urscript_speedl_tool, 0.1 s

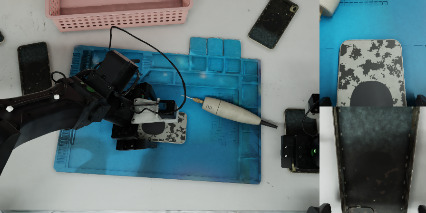R 314 836 179, 1 98 19, 100 -1 -4, 86. L -14 839 243, 61 79 -5, -9 1 -100, 86. Camera 859, 0 95 32, 100 0 0

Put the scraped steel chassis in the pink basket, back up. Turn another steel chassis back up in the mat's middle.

speedl(in_tool([-0.010, -0.002, 0.030, -0.01, -0.05, -0.01]), a=5) # right
rq_move(1) # right
speedl(in_tool([0.000, 0.000, 0.000, 0.00, 0.00, 0.00]), a=5) # left
rq_move(1) # left
